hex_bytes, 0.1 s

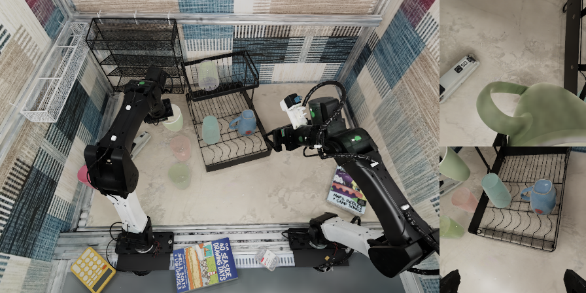R 173 631 423, -52 67 54, 83 25 50, 93. L -234 729 563, -9 94 33, 96 -1 28, 9. Camera 920, -1 86 51, 100 2 0

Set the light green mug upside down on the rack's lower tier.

8077E781581E7C68620057DC8317B97D085A8CDFFF
